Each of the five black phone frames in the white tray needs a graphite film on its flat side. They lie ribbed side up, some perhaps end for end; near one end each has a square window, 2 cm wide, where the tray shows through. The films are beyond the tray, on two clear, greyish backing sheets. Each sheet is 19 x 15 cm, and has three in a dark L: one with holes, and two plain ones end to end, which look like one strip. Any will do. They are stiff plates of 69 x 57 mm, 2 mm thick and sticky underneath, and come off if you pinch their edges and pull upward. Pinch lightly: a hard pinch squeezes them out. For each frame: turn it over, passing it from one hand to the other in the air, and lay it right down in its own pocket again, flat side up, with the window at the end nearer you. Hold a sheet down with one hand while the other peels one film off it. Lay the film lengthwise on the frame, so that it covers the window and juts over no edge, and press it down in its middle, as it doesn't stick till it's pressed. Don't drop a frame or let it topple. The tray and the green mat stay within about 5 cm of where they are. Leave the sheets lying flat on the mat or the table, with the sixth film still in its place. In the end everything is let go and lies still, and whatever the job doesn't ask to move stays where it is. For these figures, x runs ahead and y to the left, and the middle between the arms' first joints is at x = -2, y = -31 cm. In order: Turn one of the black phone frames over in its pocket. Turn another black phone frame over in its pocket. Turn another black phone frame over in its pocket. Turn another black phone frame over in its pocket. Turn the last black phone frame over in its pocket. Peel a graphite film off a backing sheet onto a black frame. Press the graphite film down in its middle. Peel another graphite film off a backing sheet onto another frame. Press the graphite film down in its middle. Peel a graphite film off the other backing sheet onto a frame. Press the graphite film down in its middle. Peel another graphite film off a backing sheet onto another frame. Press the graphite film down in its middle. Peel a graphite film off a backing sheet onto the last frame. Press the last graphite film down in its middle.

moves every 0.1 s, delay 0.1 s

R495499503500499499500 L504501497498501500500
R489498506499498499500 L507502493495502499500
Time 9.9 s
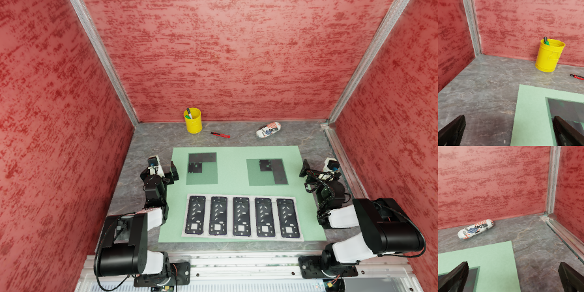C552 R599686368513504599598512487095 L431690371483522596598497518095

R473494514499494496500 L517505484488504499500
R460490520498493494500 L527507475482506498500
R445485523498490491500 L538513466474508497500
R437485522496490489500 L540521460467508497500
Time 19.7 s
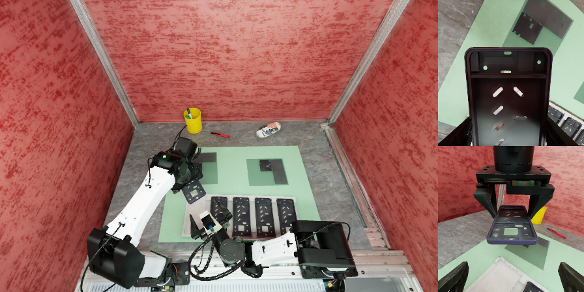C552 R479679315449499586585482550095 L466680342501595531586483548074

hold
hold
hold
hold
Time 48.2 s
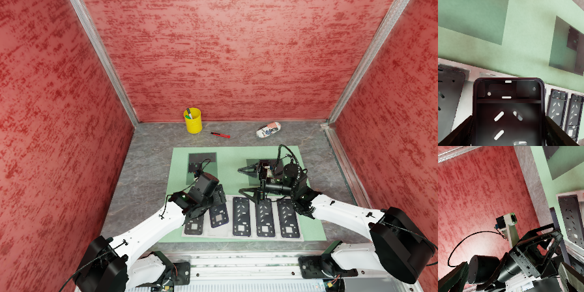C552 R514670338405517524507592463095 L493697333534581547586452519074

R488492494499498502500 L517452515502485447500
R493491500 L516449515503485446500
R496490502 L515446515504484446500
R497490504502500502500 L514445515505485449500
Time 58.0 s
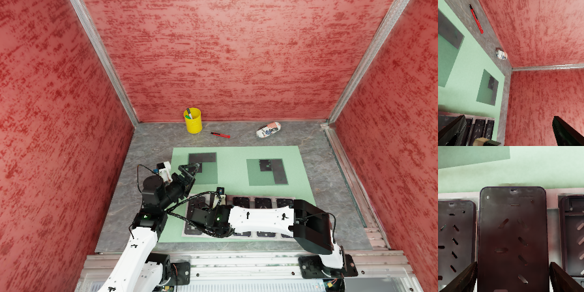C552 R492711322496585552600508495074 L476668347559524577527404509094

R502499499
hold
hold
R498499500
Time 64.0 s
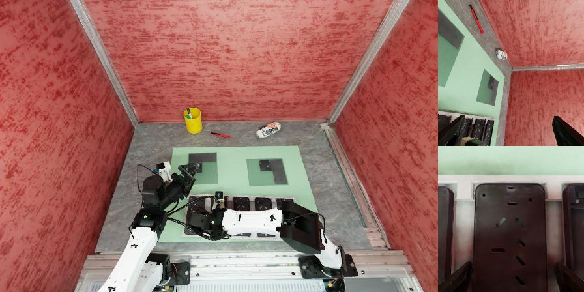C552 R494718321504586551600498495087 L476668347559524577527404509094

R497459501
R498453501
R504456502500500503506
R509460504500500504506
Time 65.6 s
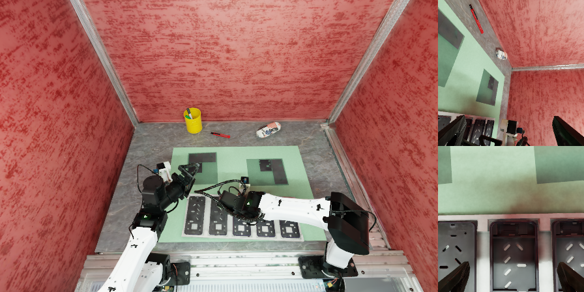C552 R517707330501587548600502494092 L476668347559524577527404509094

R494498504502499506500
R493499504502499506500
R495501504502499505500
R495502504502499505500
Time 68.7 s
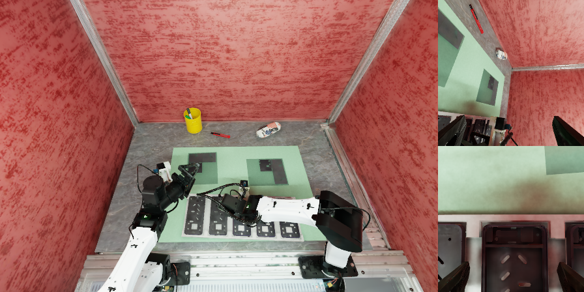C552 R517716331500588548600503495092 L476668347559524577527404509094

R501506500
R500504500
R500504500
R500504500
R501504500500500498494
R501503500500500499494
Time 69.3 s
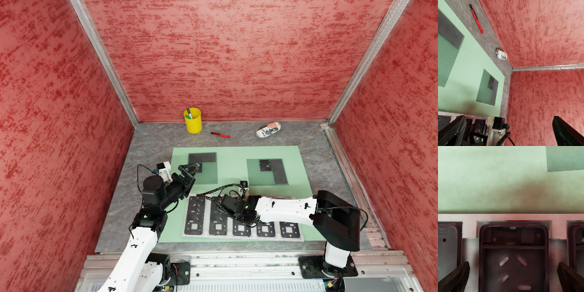C552 R517717331500588548600502495091 L476668347559524577527404509094

R500501500500500499488
R500499500500500500488
R500499500500500500488
R500499500500500500488
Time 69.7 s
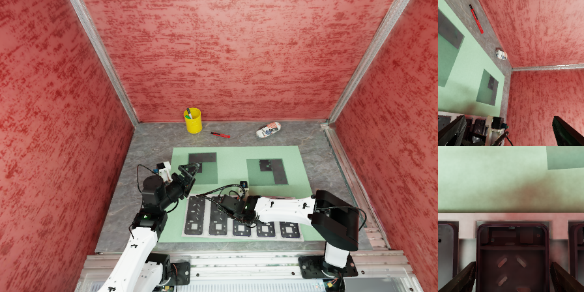C552 R517718331501588548600501495076 L476668347559524577527404509094

R500499500500500500489
R500499500500500500494
R500499500500500500494
R500499500500500500494
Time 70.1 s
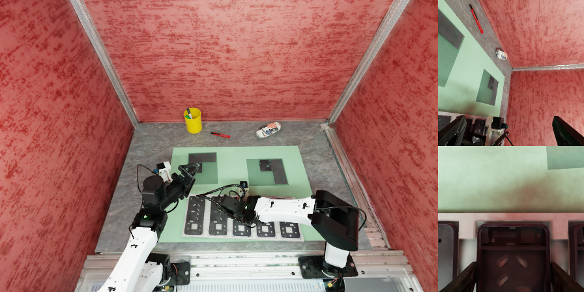C552 R517718331501588548600501495074 L476668347559524577527404509094

R499499500500500500504
hold
hold
hold
R498499501
R498499501
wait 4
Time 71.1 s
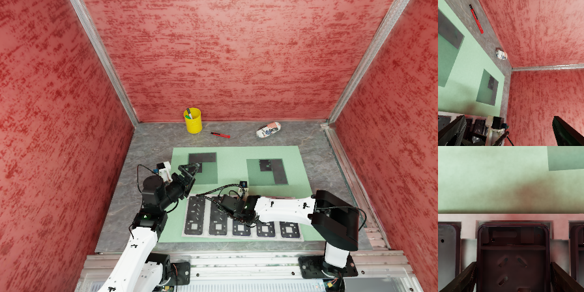C552 R517718331501588548600502495074 L476668347559524577527404509094

R500496500
R500492500
R500481500
R500471500
R501463499
R503457499
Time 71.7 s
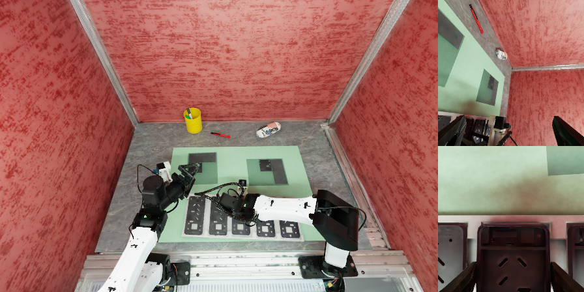C552 R516713332501588547600501495074 L476668347559524577527404509094

R505458500500502507500 L506501498499503498500
R506463500500503511500 L511501496497506496500
R507467503498505522500 L528502488492514490500
R506469504497506531500 L542502482489521485500
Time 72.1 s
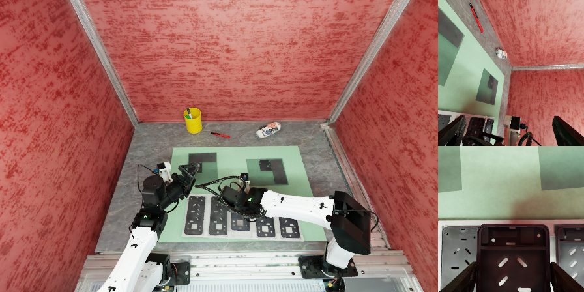C552 R516703333496587548599508494074 L477669347560524576525404510094

R504469505496507541500 L557501475485528479500
R495464507497508548500 L564499471483532475500
R488460509498508553500 L561497472485529476500
R484457510498507555500 L555496473487525479500
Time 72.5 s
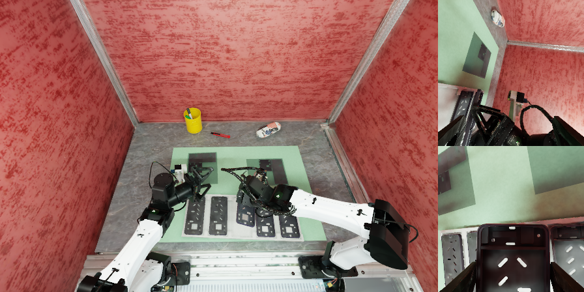C552 R522695335472584547590540483074 L493671341581521555512403521094

R482454510499507557500 L543493479492517485500
R482450510500506558500 L534491485496510490500
R482446510501506558500 L524492491499505493500
R483441511501506559500 L517495495500502496500
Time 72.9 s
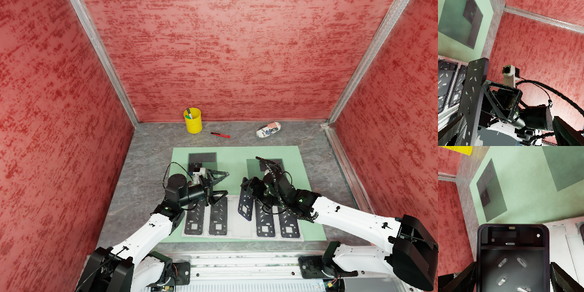C552 R524687339439561551554579470074 L508669334592513537502404528094

R485441509503505553500 L510498499
R487442507504504548500 L505499500
R489448504505501537500 L503500500
R493455502506500528500 L503501500
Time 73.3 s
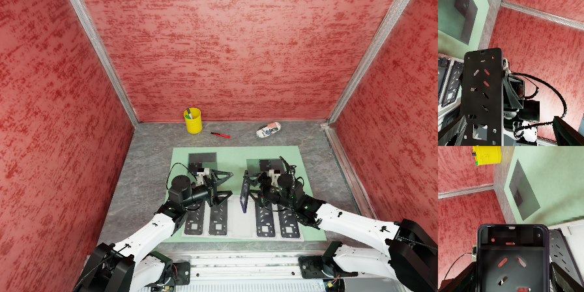C552 R522680342426537556520592465074 L509669334592511537501404527094

R495466500505499519500 L503501499
R497477497504498513500 L503501499
R498484496504498509500 L502502499
R499488496503498507500 L501501500
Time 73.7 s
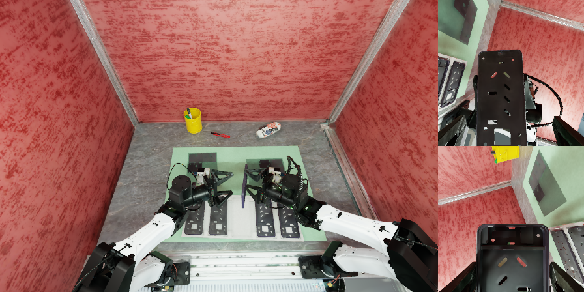C552 R521673344422524558505594467074 L510669334592511537501404528094

R500490496503498506500 L501501500
R499490496503498505500
R500491497503498504500
R500490498503499503500
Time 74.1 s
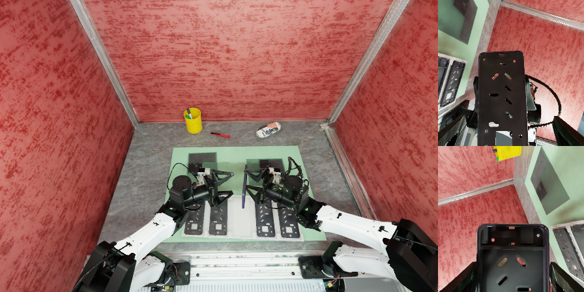C552 R521672343421522558502595467074 L510669334592511537500404528094

R500492499503499503500
R500494499
R500497499
hold
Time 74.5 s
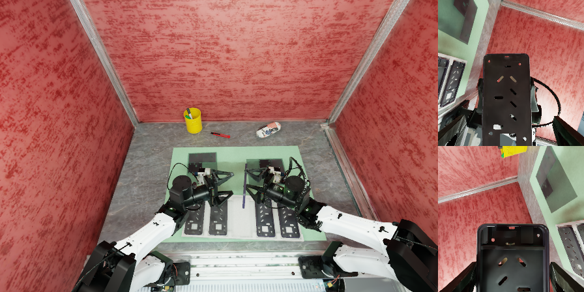C552 R521670343420518557500595470074 L510669334592511537500404528094

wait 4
R500502500
hold
L501500499
L503500499
L508500498
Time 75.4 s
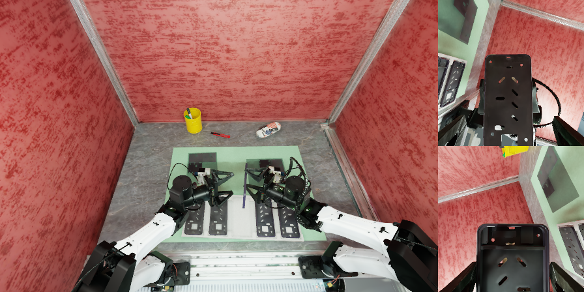C552 R521670342420518557500595470074 L510669334592511537500404528094

L512500498
L515499498500501500500
L515497500
L513493502
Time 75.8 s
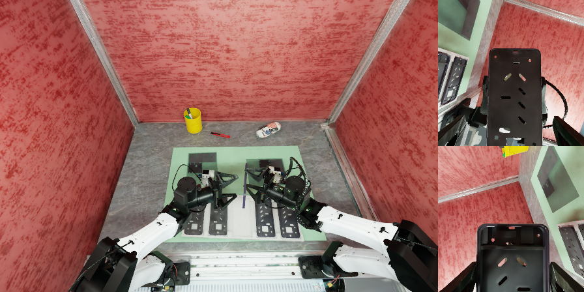C552 R521670342420518557500595470074 L515671331593513534503405530094

L511491502
L509490502
L509491503
L508492503
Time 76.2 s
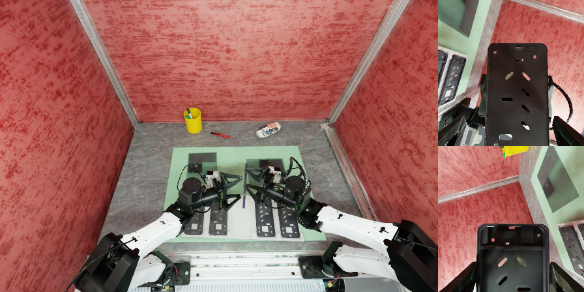C552 R521670342420518557500595470074 L518671331593513534503405530094

L508492503501499499500
L507492502
L505492503
L503494503
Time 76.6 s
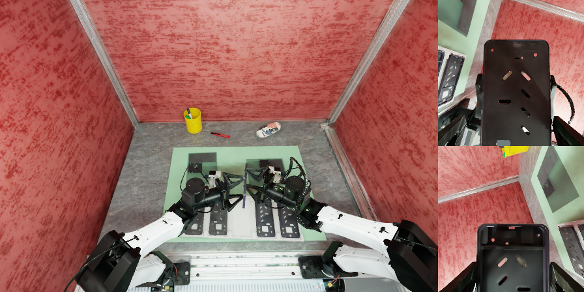C552 R521670342420518557500595470074 L520670331593513535503404529094

L502495503
L502494503
L502494502
L501494502
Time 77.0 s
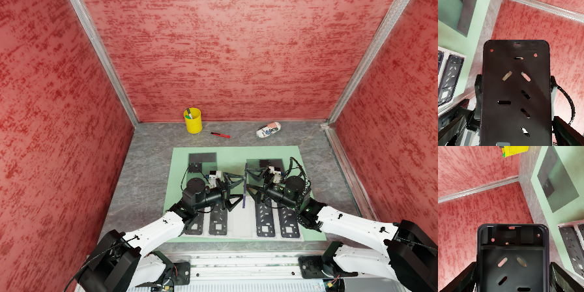C552 R521670342420518557500595470074 L521670331593513535502404529094

L501495502
L501497501
hold
hold
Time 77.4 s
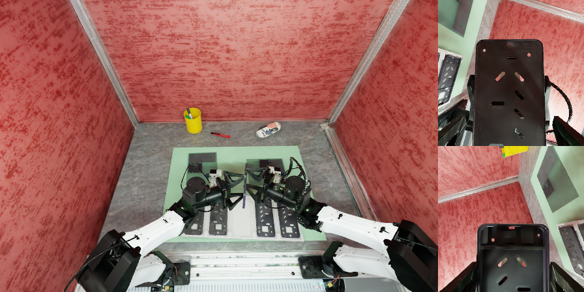C552 R521670342420518557500595470074 L521669331593512535502404529094

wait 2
L500500500500501500494
L500500500500501500494
L500500500500500500488
L499500500500500500488
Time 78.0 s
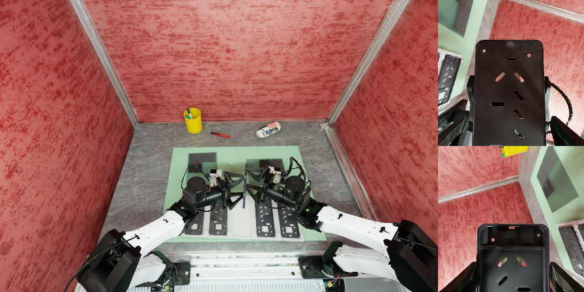C552 R521670342420518557500595470074 L521669332593512535502404529087

L499500500500500500488
L499500500500500500488
L499500499500500500488
L500499499500501500489
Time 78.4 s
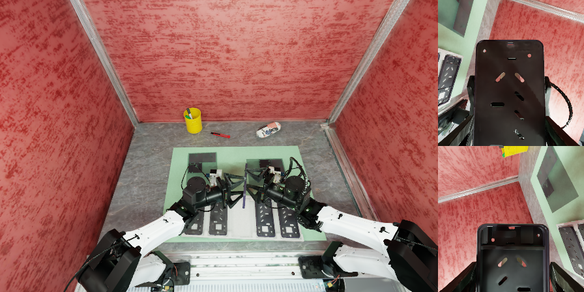C552 R521670342420518557500595470074 L521669332593512535502404529074

L500499499500501500494
L500499499500500500494
L500500499500501500494
L500500499500501500504
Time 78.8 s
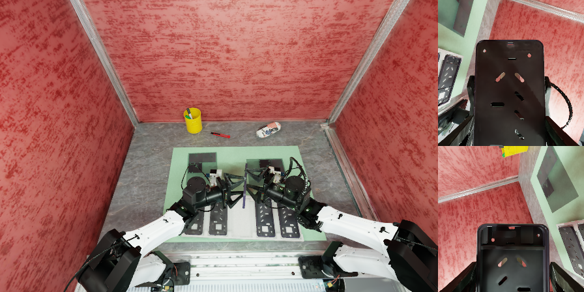C552 R521670342420518557500595470074 L521669332593512535502404529074

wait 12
R500500500500500499521
R500500500500500499521
R500500500500500499514
L499500504501497500500
